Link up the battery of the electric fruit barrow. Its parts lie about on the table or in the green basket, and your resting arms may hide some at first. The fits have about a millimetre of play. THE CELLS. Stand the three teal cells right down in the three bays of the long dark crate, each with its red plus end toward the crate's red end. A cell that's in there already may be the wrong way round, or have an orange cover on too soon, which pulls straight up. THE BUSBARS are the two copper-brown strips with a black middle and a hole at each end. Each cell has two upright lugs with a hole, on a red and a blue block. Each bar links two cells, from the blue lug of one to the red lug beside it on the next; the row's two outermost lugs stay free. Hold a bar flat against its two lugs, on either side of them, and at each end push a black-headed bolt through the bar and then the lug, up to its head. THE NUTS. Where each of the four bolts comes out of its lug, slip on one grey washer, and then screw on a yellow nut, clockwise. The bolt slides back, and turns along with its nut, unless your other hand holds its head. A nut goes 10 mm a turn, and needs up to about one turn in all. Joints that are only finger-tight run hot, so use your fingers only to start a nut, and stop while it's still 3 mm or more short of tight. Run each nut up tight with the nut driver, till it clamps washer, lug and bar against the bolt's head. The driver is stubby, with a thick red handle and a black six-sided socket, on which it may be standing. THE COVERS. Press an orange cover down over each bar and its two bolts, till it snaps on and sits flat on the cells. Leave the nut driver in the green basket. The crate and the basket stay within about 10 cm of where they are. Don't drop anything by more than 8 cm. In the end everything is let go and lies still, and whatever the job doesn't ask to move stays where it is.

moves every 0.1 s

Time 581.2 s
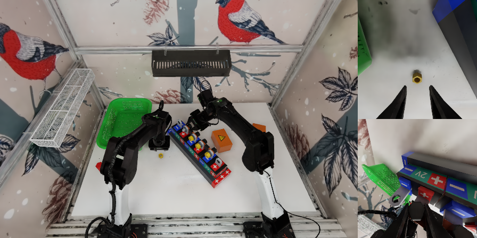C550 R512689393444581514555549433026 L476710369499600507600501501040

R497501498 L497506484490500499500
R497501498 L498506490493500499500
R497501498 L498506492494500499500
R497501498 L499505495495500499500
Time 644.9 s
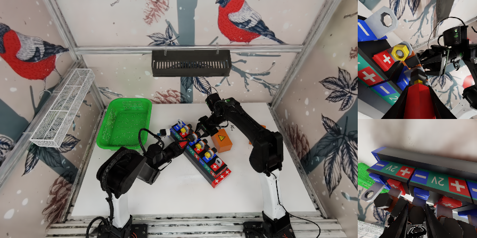C550 R523691380447585496559533427028 L512687370579502561533414461032

L502502505570500552490
L501502505559500543490
L501502506547500534490
L501502506538500527490
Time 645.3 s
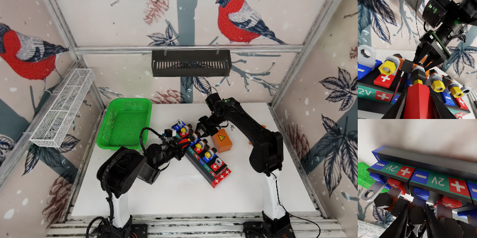C550 R523691380447585496560534428027 L512688370579502561557461428032

L501502506534500524490
L501502505532500523490
L501501505531500522490
L500501505530500521490
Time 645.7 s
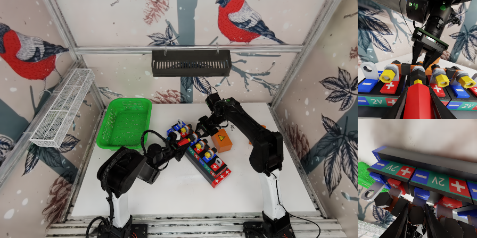C550 R523691380447585496560534428027 L512688370579502561561493421032

L500501505529500520490
L501501505528500520490
L501501505530500521490
L501501505530500522490
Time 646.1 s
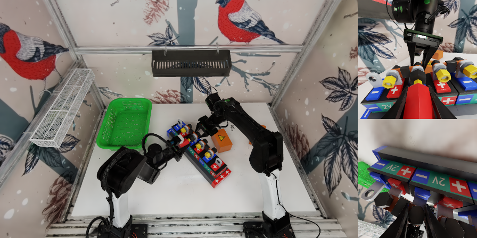C550 R523691380447584496560534428027 L512688370579502561560520422032

L500501505530500522490
L500501505530500522490
L500501505530500521490
L500501504530500522490
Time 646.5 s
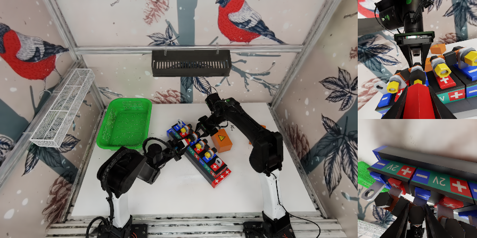C550 R523691380447584496560535428026 L512688370579502561554545428032

L500501504531500523490
L500500500500500500490
L500500500500500500490
hold
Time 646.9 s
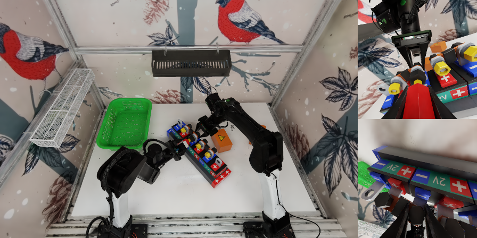C550 R523691380447584496560535428026 L512688370579502561552550431032

hold
L498500501
R501501500499500500517 L498500501498500498490
R501500500499500500517 L499500501495500496490
R500500500500500500515 L496500498495500497490
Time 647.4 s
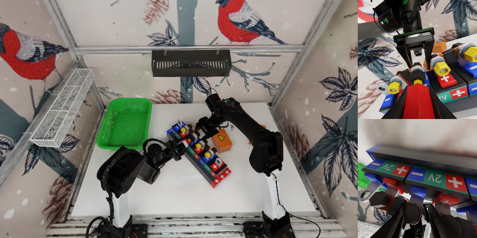C550 R523691378447585493558530425042 L512688370579502561553548430032

R498499507505497501500 L492500496497500497490
R498499507506497501500 L488500492
R498499507506497501500 L484501489
R498499508506497501500 L480501486
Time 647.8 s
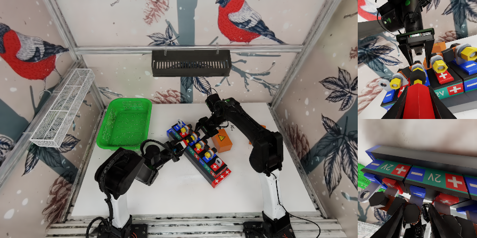C550 R523691378447584493558530424042 L509688368579502562554546430032

R498500507506497501500 L478501484
R505494510506497501500 L485501487481501486490
R512489512506498501500 L494500490464502472490
R517484513505499501500 L500500493449502460490
